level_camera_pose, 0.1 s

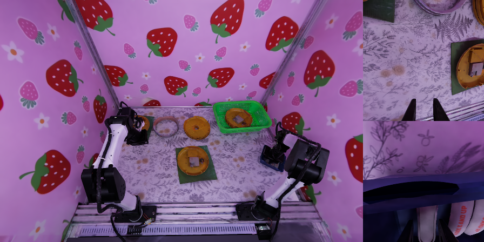R 534 858 398, 0 100 0, 84 0 -54, 30. L -199 687 423, 28 94 19, 96 -29 0, 21. Camera 874, 0 77 64, 100 0 0
R633714349500600500584500446030 L450672356528594519596471500021

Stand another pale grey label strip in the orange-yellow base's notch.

R634714349500600500584500446012 L450672356528594519596471500020
